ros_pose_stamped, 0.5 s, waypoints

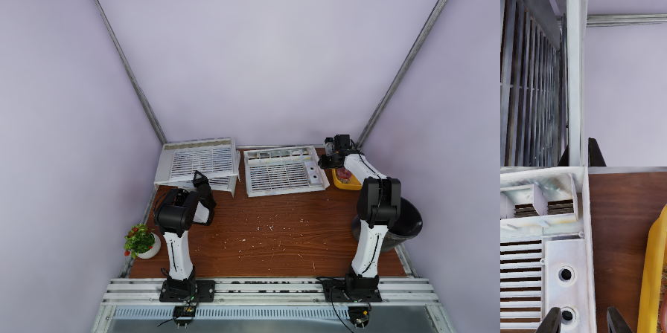R 544 -302 102, 55 11 -83, 6 -99 -9, 40. L 466 322 125, 90 43 -1, 2 -1 100, 11. Camera -112 53 891, 63 2 -78, 0 -100 -2
right_pose: {position: {x: 0.5439, y: -0.3021, z: 0.1024}, orientation: {x: -0.957, y: -0.018, z: -0.286, w: 0.052}}
right_gripper: {position: 0.0397}
left_pose: {position: {x: 0.4655, y: 0.3218, z: 0.1254}, orientation: {x: 0.387, y: 0.596, z: 0.598, w: 0.370}}
left_gripper: {position: 0.0105}

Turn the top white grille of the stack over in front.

right_pose: {position: {x: 0.5434, y: -0.3039, z: 0.1010}, orientation: {x: -0.957, y: -0.021, z: -0.285, w: 0.049}}
right_gripper: {position: 0.0400}
left_pose: {position: {x: 0.4601, y: 0.3222, z: 0.1783}, orientation: {x: 0.375, y: 0.585, z: 0.610, w: 0.380}}
left_gripper: {position: 0.0000}
